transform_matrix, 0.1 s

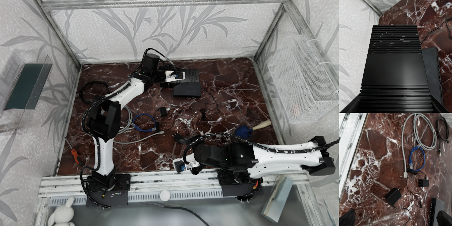R 78 -45 184, 39 61 -69, 78 18 60, 93. L 470 -38 177, 38 -79 -49, -79 0 -61, 67. Camera -144 20 939, 47 -1 -88, -4 -100 -1
right matrix: -0.491 0.778 0.393 0.078 0.771 0.177 0.612 -0.045 0.406 0.603 -0.686 0.184; gripper: 0.093
left matrix: -0.479 -0.792 0.378 0.470 -0.616 -0.004 -0.788 -0.038 0.626 -0.610 -0.486 0.177; gripper: 0.067

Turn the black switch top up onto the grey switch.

right matrix: -0.402 0.872 0.279 0.044 0.777 0.164 0.607 -0.027 0.484 0.461 -0.744 0.160; gripper: 0.087
left matrix: -0.364 -0.894 0.260 0.474 -0.569 -0.007 -0.823 -0.047 0.737 -0.448 -0.506 0.150; gripper: 0.025
